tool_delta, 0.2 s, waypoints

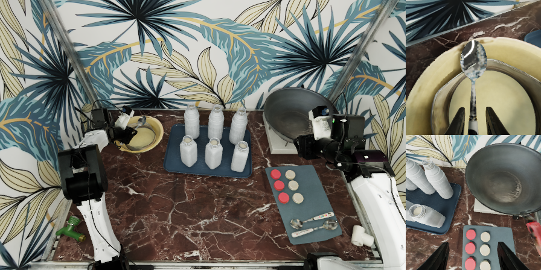R 332 596 440, -11 67 73, 99 0 14, 58. L -306 815 649, 35 67 65, 89 -2 -45, 26. Camera 884, 1 79 61, 100 -1 0

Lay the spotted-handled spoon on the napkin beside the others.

R500500500500500500501 L502497506503500502501
